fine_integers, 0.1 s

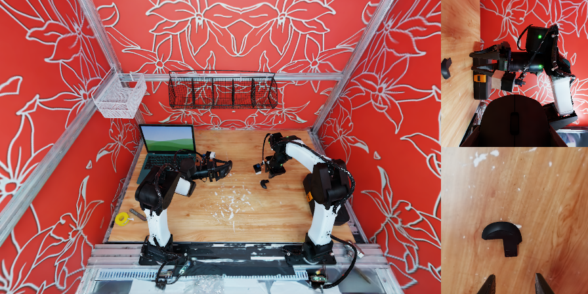R 355 -185 72, -2 18 -98, 96 27 2, 34. L 331 40 166, 17 -98 4, 6 5 100, 58. Camera -137 67 870, 65 0 -76, 0 -100 0
35529,-18465,7163,-18186,-23967,-1914,3388,33108,3986,16606,15187,1862,789,5827

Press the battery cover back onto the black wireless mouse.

34794,-19182,5956,-18144,-24073,-978,3390,33100,3980,16611,15190,1869,781,1701
